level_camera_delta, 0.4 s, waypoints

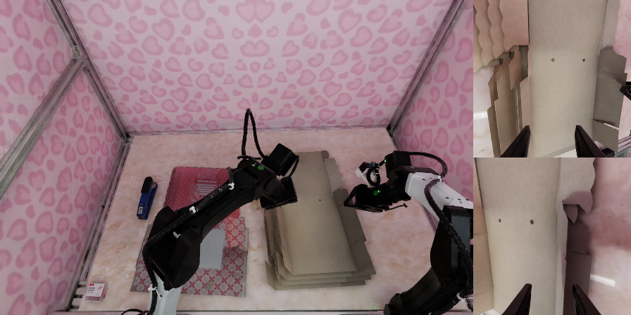R 332 813 451, -46 86 23, 89 46 4, 38. L 108 748 436, 39 89 23, 91 -41 7, 43. Camera 897, -4 78 63, 100 5 0

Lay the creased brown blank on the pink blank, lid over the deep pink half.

R503508495498501498501 L504492500501502497501
